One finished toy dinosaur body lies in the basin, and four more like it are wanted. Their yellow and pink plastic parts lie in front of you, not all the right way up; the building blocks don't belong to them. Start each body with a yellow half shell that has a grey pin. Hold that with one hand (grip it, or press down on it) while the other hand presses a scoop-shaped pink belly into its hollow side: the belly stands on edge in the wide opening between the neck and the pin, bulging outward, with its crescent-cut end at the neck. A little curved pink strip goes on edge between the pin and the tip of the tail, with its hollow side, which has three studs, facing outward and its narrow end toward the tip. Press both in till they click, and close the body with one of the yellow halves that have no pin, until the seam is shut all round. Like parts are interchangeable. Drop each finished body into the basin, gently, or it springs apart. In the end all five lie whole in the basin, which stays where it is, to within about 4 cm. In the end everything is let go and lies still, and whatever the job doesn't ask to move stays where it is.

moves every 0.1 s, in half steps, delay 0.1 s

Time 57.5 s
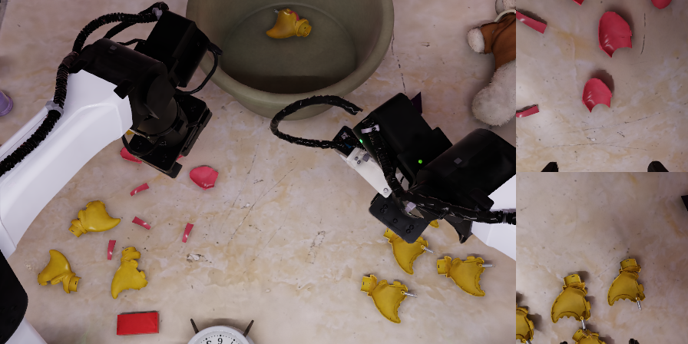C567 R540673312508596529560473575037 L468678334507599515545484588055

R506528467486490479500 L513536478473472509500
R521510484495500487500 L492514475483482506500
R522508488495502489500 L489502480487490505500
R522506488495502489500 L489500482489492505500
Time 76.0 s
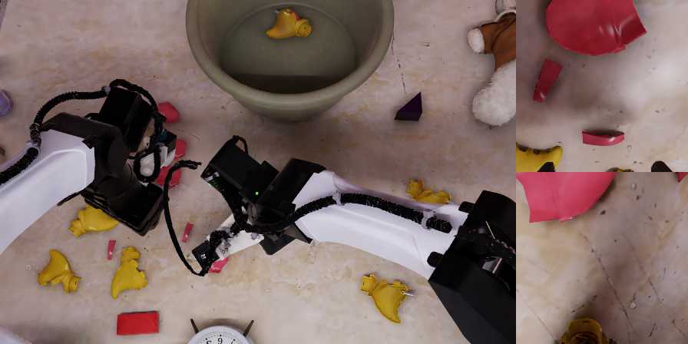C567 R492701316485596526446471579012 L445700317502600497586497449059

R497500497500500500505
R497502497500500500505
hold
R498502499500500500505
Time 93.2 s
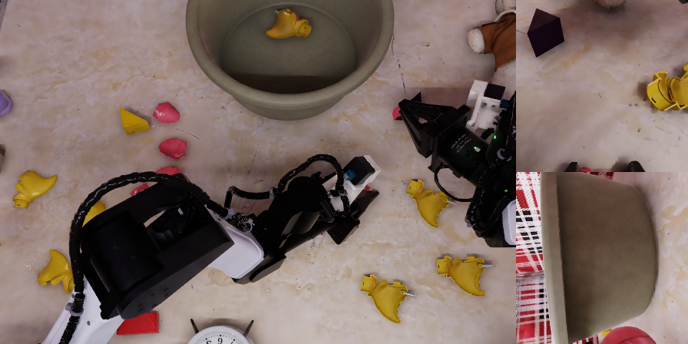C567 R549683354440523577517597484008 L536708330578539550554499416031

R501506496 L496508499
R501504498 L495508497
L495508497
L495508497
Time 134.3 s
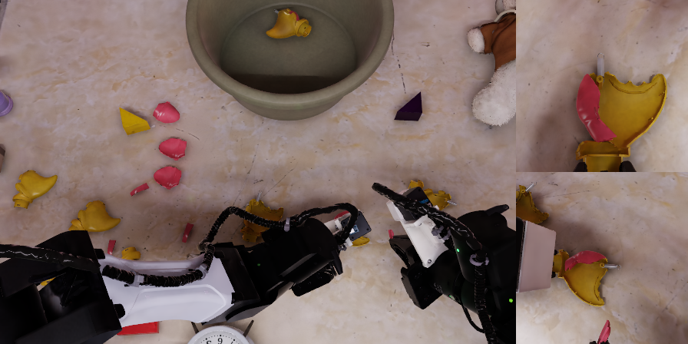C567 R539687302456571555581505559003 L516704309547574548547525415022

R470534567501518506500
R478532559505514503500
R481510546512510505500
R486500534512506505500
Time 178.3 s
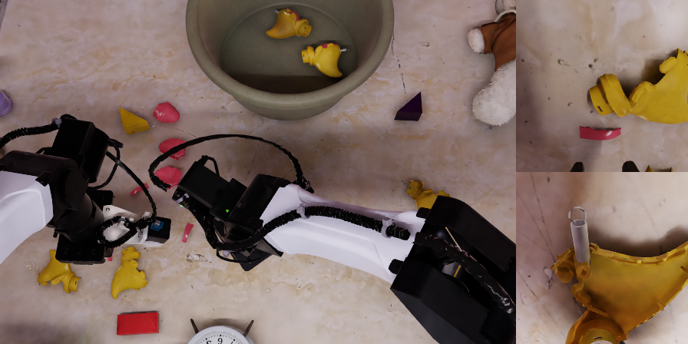C567 R485706311486597521557525422021 L433700305498600494496494400025

L504494507
L506488515508500498500
L506488515508500498500
L504488516508500498500
L504488516508500498500
L504488516508500498500
L503488514506500499500
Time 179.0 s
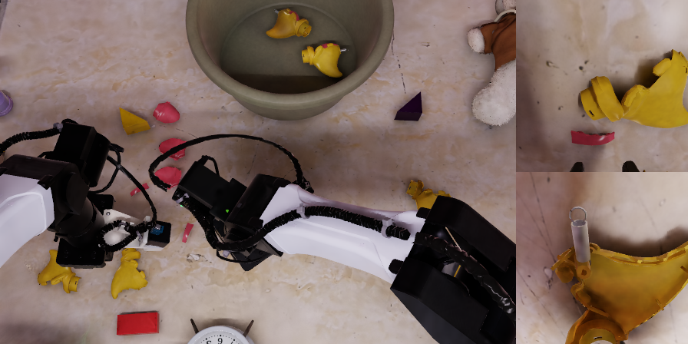C567 R485706311486597521557525422021 L433701304498600493497493400025

L503488512506500499500
L503490512
L502492508
L501496504
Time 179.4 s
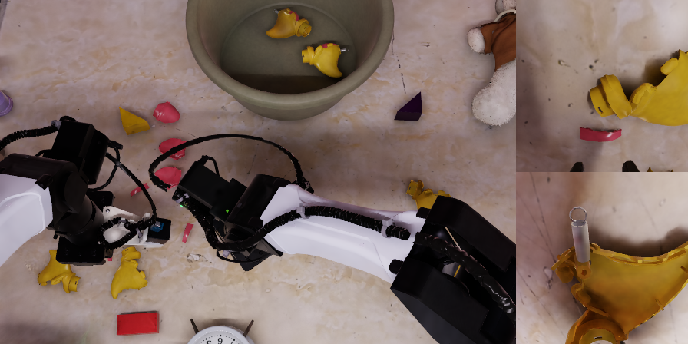C567 R485706311486597521557525422021 L433700305498600496497495400025

hold
hold
hold
hold
R500500498500500500515
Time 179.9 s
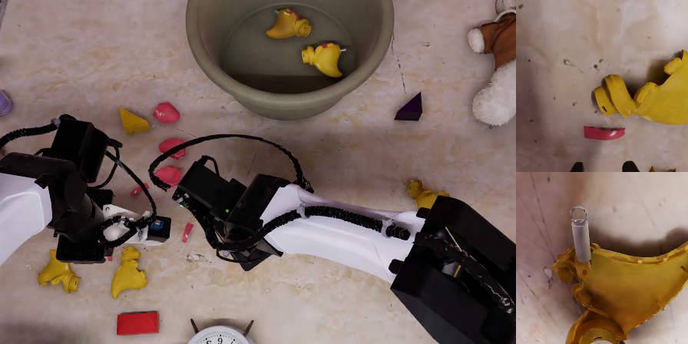C567 R485706311486597521557525422021 L433699306499600496497496400025

R500500498500500500515
R500500498500500500510
hold
hold
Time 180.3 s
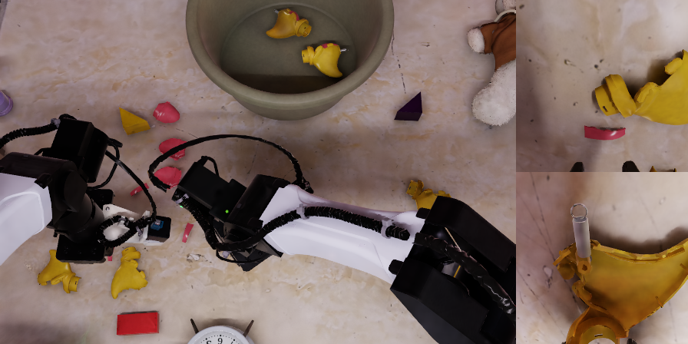C567 R485706311485597521557525422035 L433699306499600496497496400025

hold
R508474498501488496500
R516446496502474491500
R536432497505448488500
R555422498511426485500
R576424499513412484500
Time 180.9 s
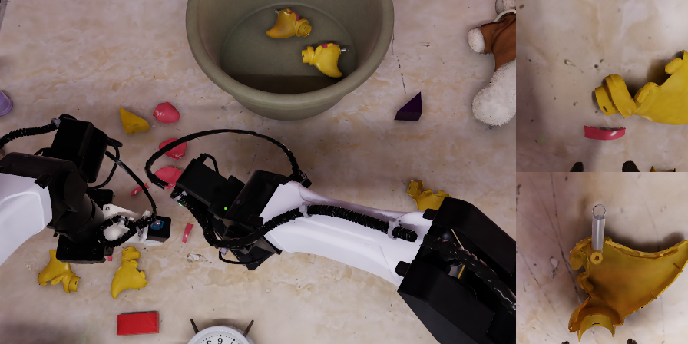C567 R487701310487597520568523431035 L433699306499600496497496400025

R593440501512406481500
R601458499511404479500
R598466496511402477500
R595468493511400479500
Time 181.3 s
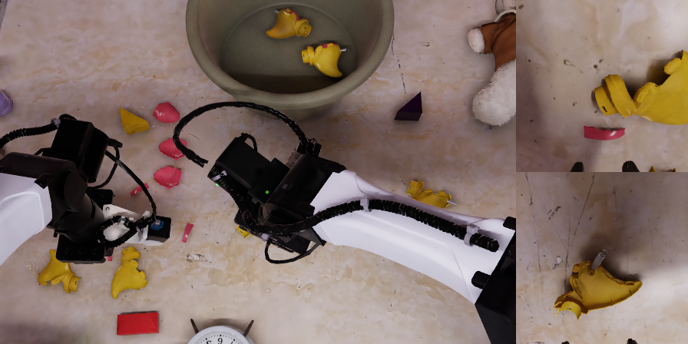C567 R499692312487597520592519466035 L433699306499600496497496400025

R591466494512400481500
R592468495512400483500
R591470494513400484500
R589474494513404484500
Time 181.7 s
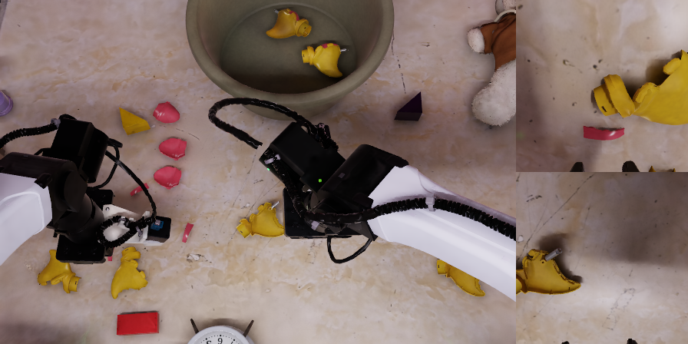C567 R514688312488598519599510511035 L433699306499600496497496400025

R585476493513408484500
R571480495512422489500
R561484495508438492500
R538490495505458495500
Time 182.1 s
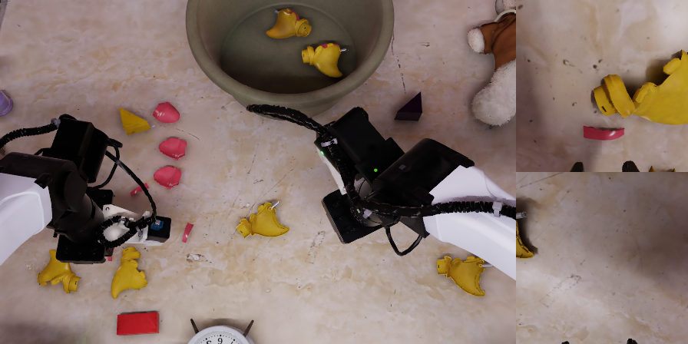C567 R526685313489597520588501547035 L433699306499600496497496400025

R519494493502472500500
R506498490500484502500
R504498491501490504500
R504496491501494504500
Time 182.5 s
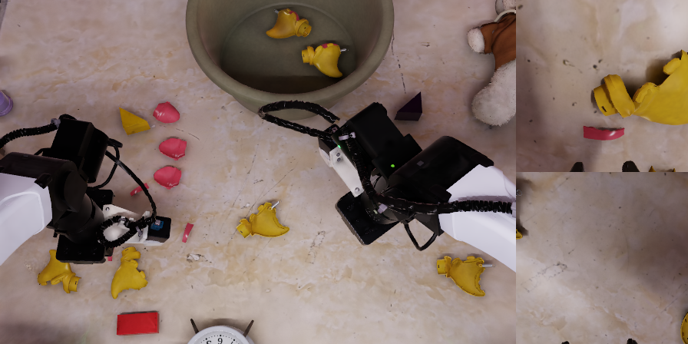C567 R529684313489597520581497559035 L433699306499600496497496400025

R502494493501496504500
R501492498
R500496500
hold
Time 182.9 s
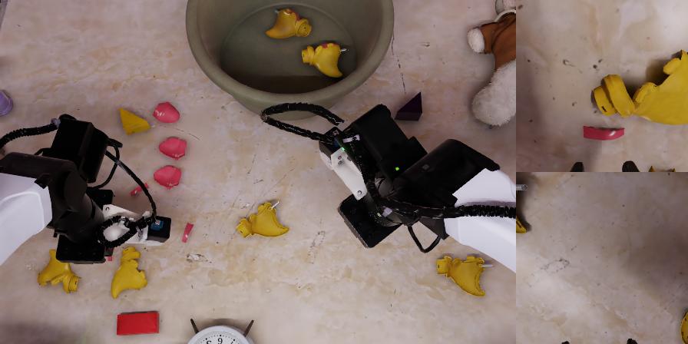C567 R530683312487597520580498560035 L433699306499600496497496400025

hold
hold
hold
L503474495498500500519
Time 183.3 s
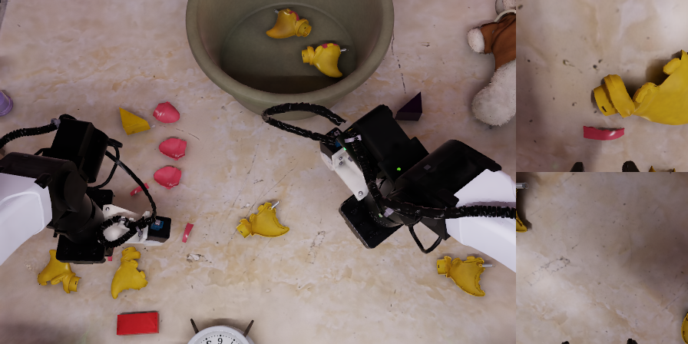C567 R530684312487597519580499561035 L433699306499600496497496400025

L506446492496500501519
L548438509500512498510
L586444522503522497500
L621476529503530497500
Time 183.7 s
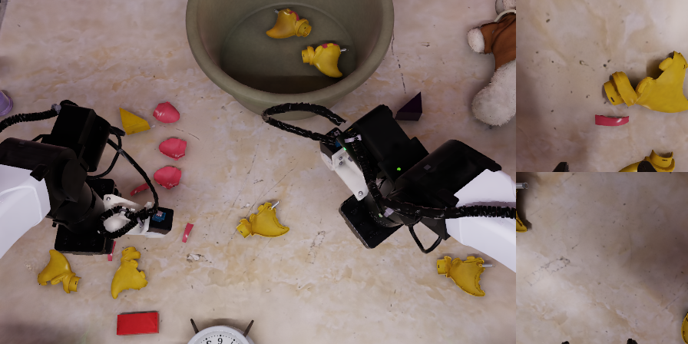C567 R530684312487597519580499561035 L438691308499600498492498400043

L632506535501530498500
L613546523496524501500
L595570517497520503500
L554564509497510503500
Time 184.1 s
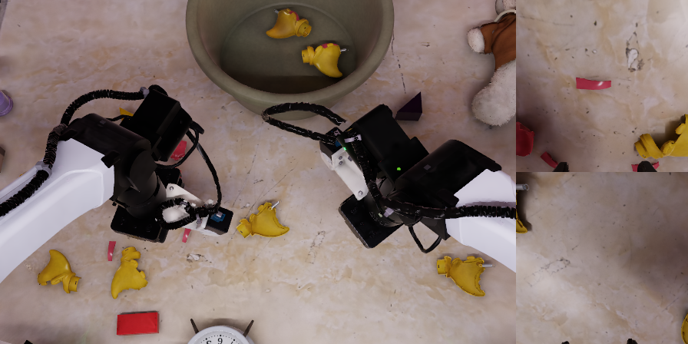C567 R530684312487597520580499561035 L458692312499600497471497404043

L526548506
L509524510
L502516508
L498516500
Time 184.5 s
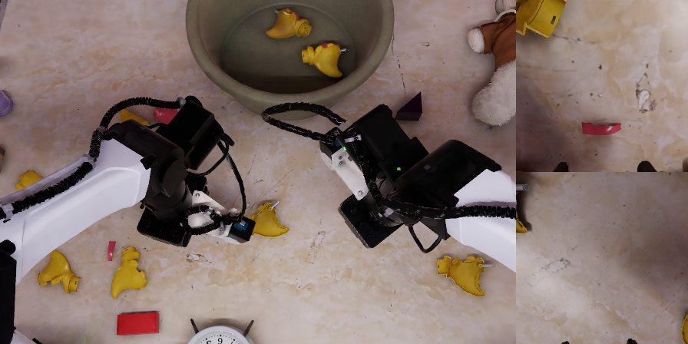C567 R530684312487597520580499561035 L463698312499600497467496406043

L495516497
L495516497
L495516495
L495512497
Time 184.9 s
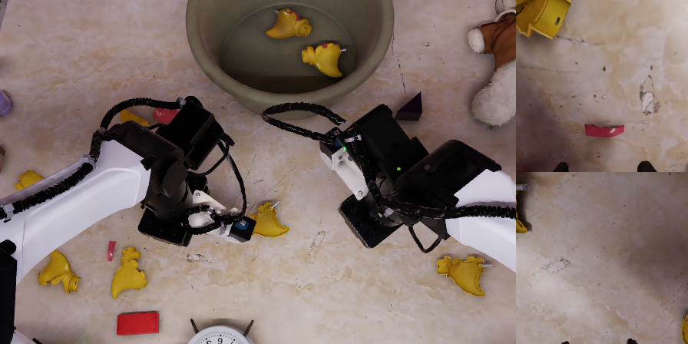C567 R530684312487597520580499561035 L464698313499600497467497406043

L496510499
L498506500
L498504500
hold
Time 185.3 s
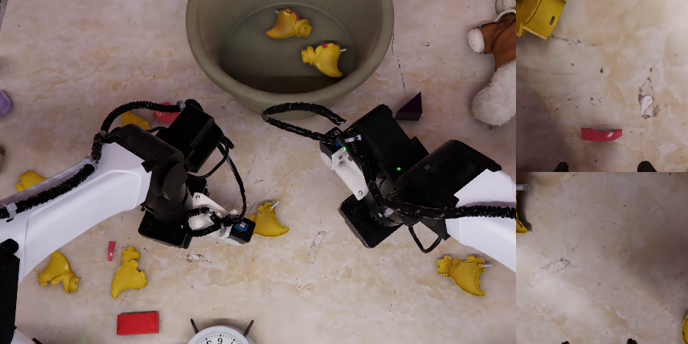C567 R530684312487597520580499561035 L463699312499600497468497405043

hold
hold
L500514500499492502500
L504528499499484502500
L504536499499486502500
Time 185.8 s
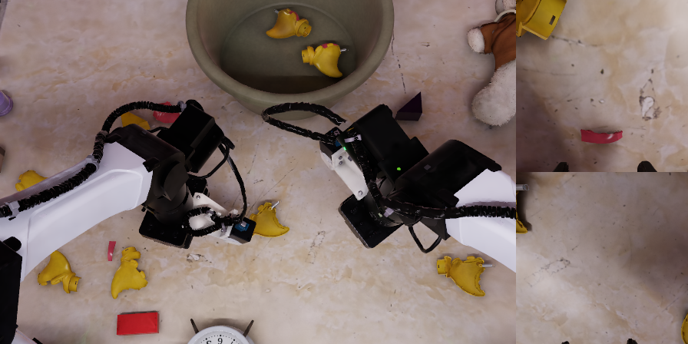C567 R530684312487597520580499561035 L463701312498600496470496405043

L502536501500490502500
L503528505
L504522507
L504516507
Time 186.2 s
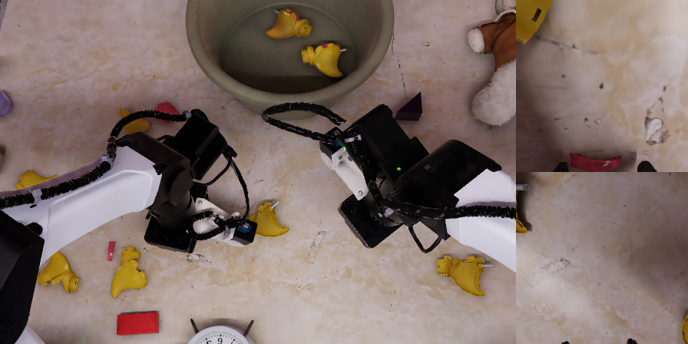C567 R530684312487597520580499561035 L463706312497600494476494403043

L504512507
L503506505
L503502503
hold
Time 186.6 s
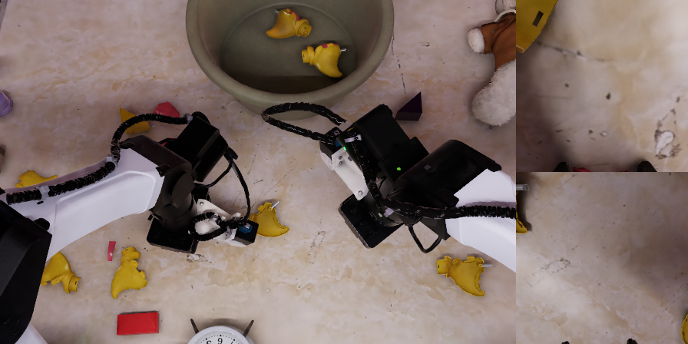C567 R530684312487597520580499561035 L463708312498600495476495403043

hold
L500502500
L500506500
L500506500
L500504500
L500504500
L500504500
L500504500
L500504500
L500504500
L500504500
L500504500500502500495
L500504500500502500495
L500504498500502500490
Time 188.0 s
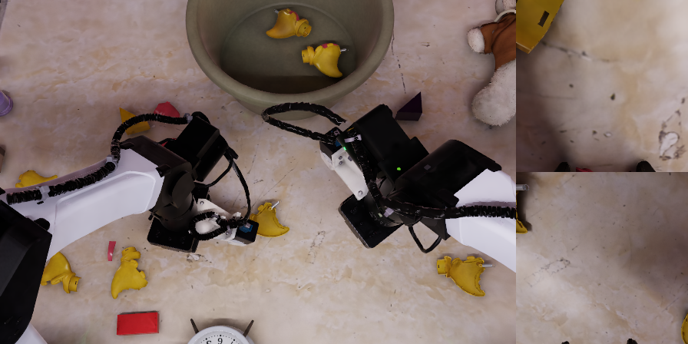C567 R530684312487597520580499561035 L463708313498600496476496403040

L499504496498502500490
L499504494498502500490
L498504492496502501493
L498504492496500501495
